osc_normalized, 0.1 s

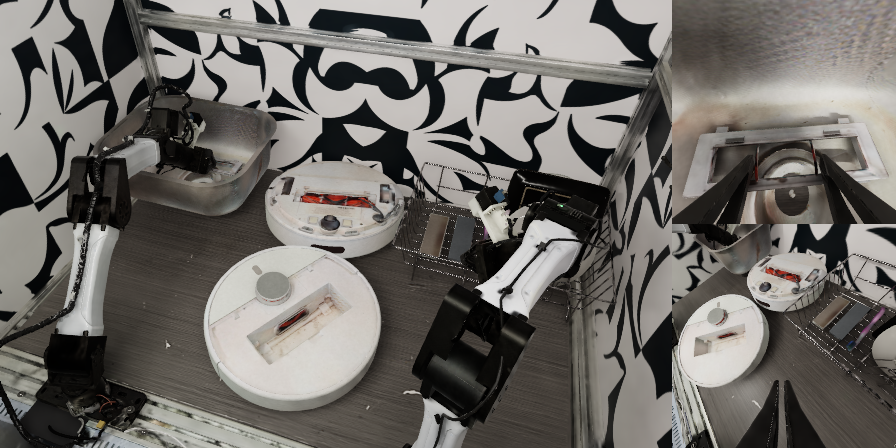R 345 -306 244, 41 64 -65, 72 -66 -19, 5. L 652 427 65, 73 -3 -68, -3 -100 1, 67. Camera -285 -271 892, 68 23 -69, 31 -95 0

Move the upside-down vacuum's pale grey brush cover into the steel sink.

[0.000, 0.000, 0.000, 0.000, 0.000, 0.000, 0.91, 0.001, 0.001, 0.004, -0.007, -0.004, 0.000, -0.81]
